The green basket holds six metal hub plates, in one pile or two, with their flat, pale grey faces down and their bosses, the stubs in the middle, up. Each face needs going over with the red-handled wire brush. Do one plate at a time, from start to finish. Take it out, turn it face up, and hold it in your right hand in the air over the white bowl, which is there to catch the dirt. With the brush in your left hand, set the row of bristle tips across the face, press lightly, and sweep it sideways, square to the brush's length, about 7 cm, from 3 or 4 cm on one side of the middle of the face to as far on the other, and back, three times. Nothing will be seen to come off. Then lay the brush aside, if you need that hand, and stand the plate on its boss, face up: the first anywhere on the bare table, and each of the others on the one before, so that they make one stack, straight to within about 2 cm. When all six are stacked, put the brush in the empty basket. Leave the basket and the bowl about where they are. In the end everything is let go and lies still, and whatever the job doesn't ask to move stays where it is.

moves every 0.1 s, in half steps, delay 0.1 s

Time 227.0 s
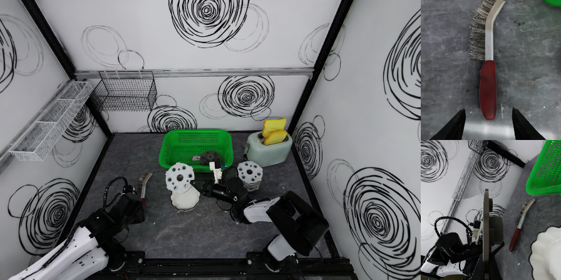C547 R479672346407499537510595528006 L418707331493581558599499514056

R514522497433502524495 L499504499
R513522498456502514495
R513522498475502506495
R511522500486504500495
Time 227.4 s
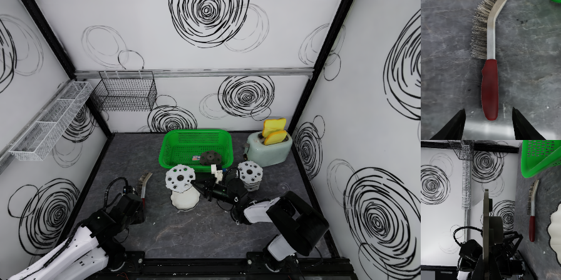C547 R480672346407498537499600503006 L418708331492582557599500514056

R511524500491504497495
R511524500494504497495
R511524500496504496495
R510522501496504496495
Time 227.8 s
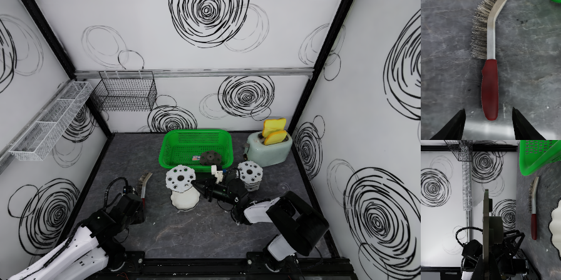C547 R481673346407499537499600500006 L418708331492582557599500514056

R506514503
R501508501
R501506501
R501504501
